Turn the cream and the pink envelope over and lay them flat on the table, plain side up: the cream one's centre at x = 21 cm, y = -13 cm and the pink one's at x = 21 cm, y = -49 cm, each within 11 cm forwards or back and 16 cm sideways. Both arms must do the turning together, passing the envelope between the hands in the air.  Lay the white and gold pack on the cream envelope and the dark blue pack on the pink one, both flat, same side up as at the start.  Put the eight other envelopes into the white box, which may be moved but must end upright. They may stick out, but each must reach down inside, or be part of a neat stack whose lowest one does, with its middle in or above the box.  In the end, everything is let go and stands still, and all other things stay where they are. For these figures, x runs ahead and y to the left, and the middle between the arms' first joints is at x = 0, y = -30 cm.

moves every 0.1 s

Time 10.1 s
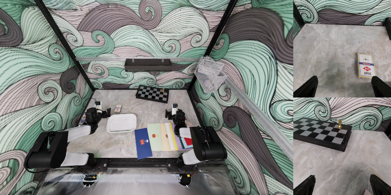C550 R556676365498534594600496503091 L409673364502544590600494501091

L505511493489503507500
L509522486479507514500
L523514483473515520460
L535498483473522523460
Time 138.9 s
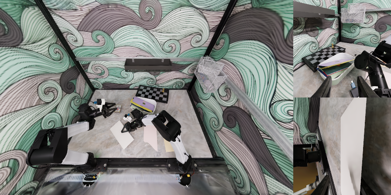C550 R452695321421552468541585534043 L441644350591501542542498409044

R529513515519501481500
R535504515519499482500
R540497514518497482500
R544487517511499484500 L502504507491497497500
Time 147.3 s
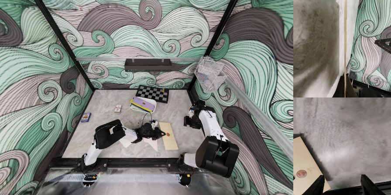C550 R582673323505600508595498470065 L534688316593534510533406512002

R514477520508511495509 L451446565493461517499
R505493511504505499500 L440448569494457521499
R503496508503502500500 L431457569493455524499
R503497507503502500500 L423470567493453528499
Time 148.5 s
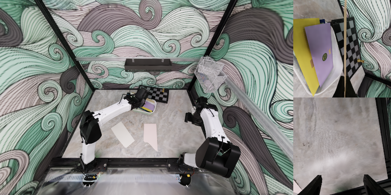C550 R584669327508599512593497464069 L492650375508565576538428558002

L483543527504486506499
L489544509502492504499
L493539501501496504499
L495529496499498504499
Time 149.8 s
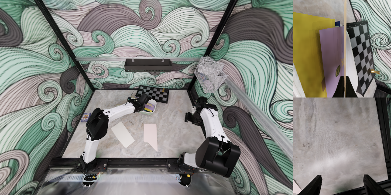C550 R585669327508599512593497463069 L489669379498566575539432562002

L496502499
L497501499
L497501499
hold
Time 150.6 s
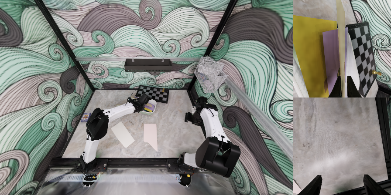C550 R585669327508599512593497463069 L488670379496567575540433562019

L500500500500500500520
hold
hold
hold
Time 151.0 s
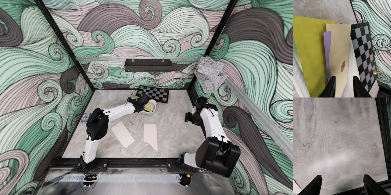C550 R585669327508599512593497463069 L487670379495567574540433563029

L497500495500498501500
L493500489499496503500
L492493481498496504500
L491486474498496503500
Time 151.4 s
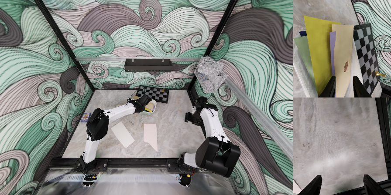C550 R585669327508599512593497463069 L487670377492567574541435564029

L493476464495504506500
L493464457491512509500
L473452459487520513540
L453449462482527516540
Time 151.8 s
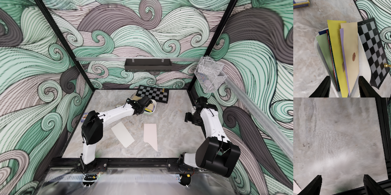C550 R585669327508599512593497463069 L484663365492573568556447564058

L434462465477534521536
L419477470473539526516
L422500477471545527508
L432514481469551525500
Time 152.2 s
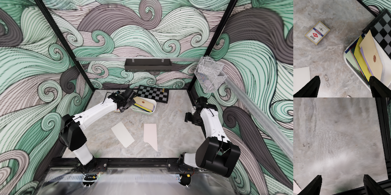C550 R585669327508599512593497463069 L459655362491585552583478550083

L445528496470554519500
L454533510472555513500
L463542535481551506500
L470549556489546500500
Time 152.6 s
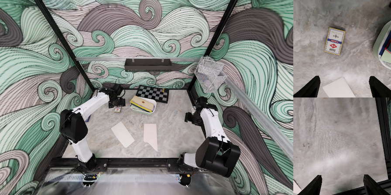C550 R585669327508599512593497463069 L441665367493595532598502517083

L476550555493536496500
L479545551497527494500
L488526529498516496500
L495511511498508498500
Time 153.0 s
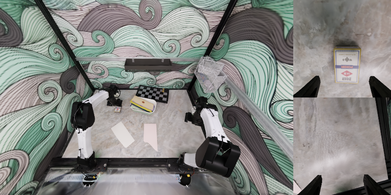C550 R585669327508599512593497463069 L429685381499598520600503492083

L502496503500504498500
L505491503502502497500
L506492503502501496500
L506493503501501496500
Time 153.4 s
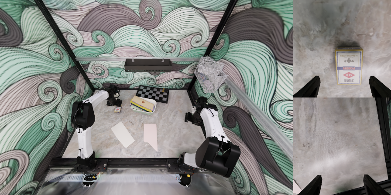C550 R585669327508599512593497463069 L428685382498598519599504489083

L506493502501501496500
L506492503501500496500
L505494502501500497500
L504495501
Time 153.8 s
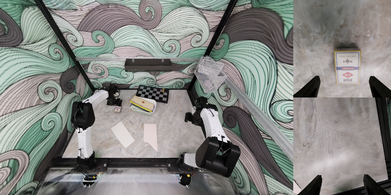C550 R585669327508599512593497463069 L428684383500598520599503488083

L503497500
L502497500
L501497500
L500498501
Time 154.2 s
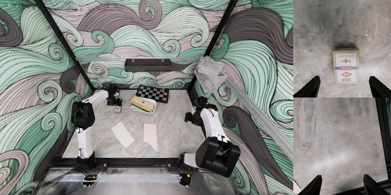C550 R585669327508599512593497463069 L429684383501598520599501488083

L500498501
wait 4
L501503507505496500500
L503507513509493501500
L503523506506494501500
L502536498502496501500
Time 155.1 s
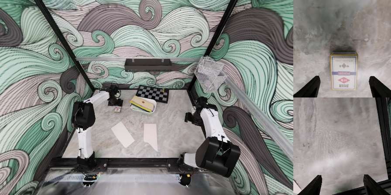C550 R585669327508599512593497463069 L430687384501597523600501492084

L498536494499498502500
L496533495
L496524498499499502461
L496521498499499502461
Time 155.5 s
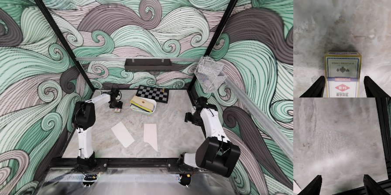C550 R585669327508599512593497463069 L430693382501597523600501493061

L495518494497500503478
L495519489494500502488
L494507487494497503488
L493495485493495504488
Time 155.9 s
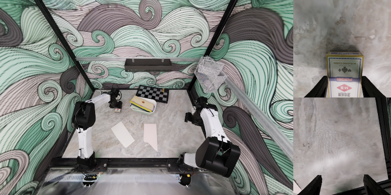C550 R585669327508599512593497463069 L430693382501597523600501494057

L500488476494486503490
L509482468495478502490
L525480451498471502490
L537479434499465501490
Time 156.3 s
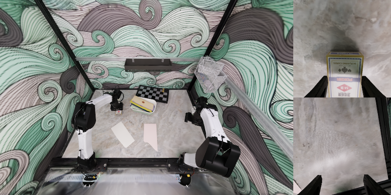C550 R585669327508599512593497463069 L436691371496599515599502512057

L537482420501461502490
L532487416503458502490
L517493414505455503490
L507497414508453503490
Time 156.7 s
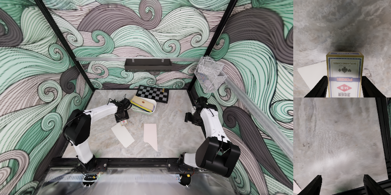C550 R585669327508599512593497463069 L450688342491599512590503543057

L504503428511460500490
L505507444515468497490
L500517466511479498490
L494524480506487500490
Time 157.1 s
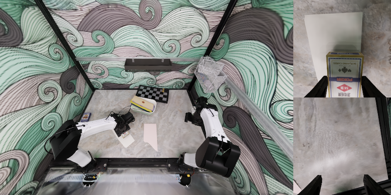C550 R585669327508599512593497463069 L453691321488598515577499564057

L491521492501492502490
L489515495499496503490
L490511496499498503490
L490511496498499503490
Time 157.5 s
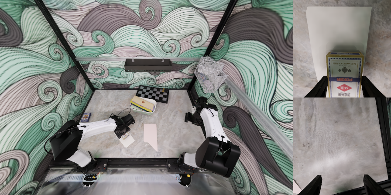C550 R585669327508599512593497463069 L452693320489598516574498567057

L490511496498499503490
L490511496498499503490
L490511496498499503490
L490511496498499503490
L491511496498499503490
L490511496498499503490
L490511496498499503490
L490511496498499504490
L490510496498499504490
L490510496498499503490
L490510496498499503490
L491510496498499503524
L491510496498499504524
L491509496498499504517
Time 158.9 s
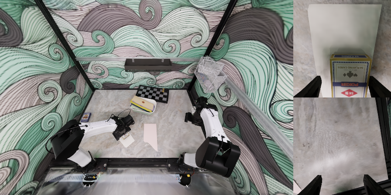C550 R585669327508599512593497463069 L451695319487598514574500567079

L497501500
L499497502
L499497502
L495492497499500502500
L491487492497500504500
L491475491494505504500
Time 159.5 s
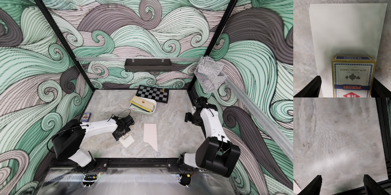C550 R585669327508599512593497463069 L449696318484598512574503567079

L492464491492509502500
L490461510491517500505
L487465525488523498505
L470476543487525498500
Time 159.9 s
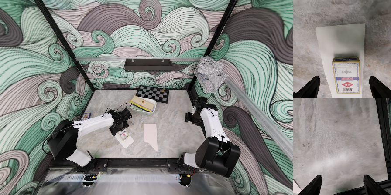C550 R585669327508599512593497463069 L446685325486599509580506560084

L457486552485527498500
L444495551485528497500
L439497549486529495500
L435496541489530492500
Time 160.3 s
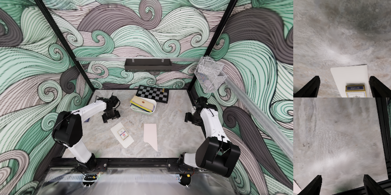C550 R585669327508599512593497463069 L425683345488599500588511546084

L433496538492530491500
L429498529494530491500
L428499524495529490500
L426500515497529490500
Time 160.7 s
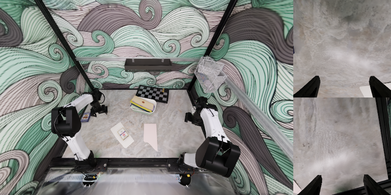C550 R585669327508599512593497463069 L397683357494600496595507529084

L424501511499528490500
L424501502500525491500
L425502499502522491500
L439501499503515496500
